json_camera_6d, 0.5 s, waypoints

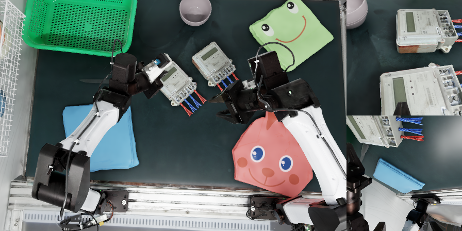R 123 -25 742, -65 13 75, 49 83 28, 45. L -31 -136 864, 67 -35 66, 55 83 -12, 0. Camera 940, 0 -13 -99
{"right": {"position": [0.123, -0.025, 0.742], "rotation": [0.580, -0.550, 0.601, 0.490, 0.825, 0.282], "gripper": 0.045}, "left": {"position": [-0.031, -0.136, 0.864], "rotation": [0.502, -0.441, -0.744, 0.552, 0.826, -0.118], "gripper": 0.000}}

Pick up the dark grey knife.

{"right": {"position": [0.138, 0.002, 0.710], "rotation": [0.663, -0.111, 0.741, 0.269, 0.958, -0.098], "gripper": 0.045}, "left": {"position": [-0.030, -0.135, 0.865], "rotation": [0.498, -0.439, -0.747, 0.547, 0.828, -0.122], "gripper": 0.000}}
